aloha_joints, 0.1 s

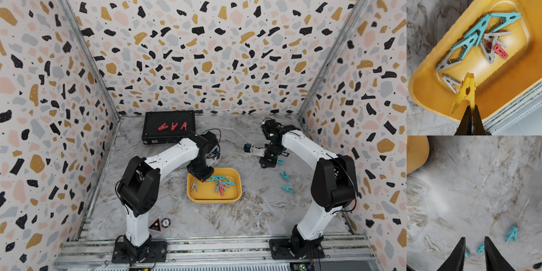R joints 12 103 79 -63 -1 -55, 335 -230 101, 6 3 -100, 92 -40 5, 25. L joints -40 108 87 -69 9 4, 254 61 107, -10 -13 -99, -67 -73 16, 3. Camera -134 80 879, 64 -3 -77, -2 -100 2
[-0.693, 1.879, 1.524, -1.208, 0.154, 0.064, 0.04, 0.204, 1.794, 1.386, -1.096, -0.013, -0.955, 0.27]

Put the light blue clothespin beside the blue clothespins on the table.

[-0.599, 1.800, 1.475, -1.252, 0.158, 0.329, 0.00, 0.292, 1.733, 1.359, -1.083, 0.035, -0.865, 0.27]
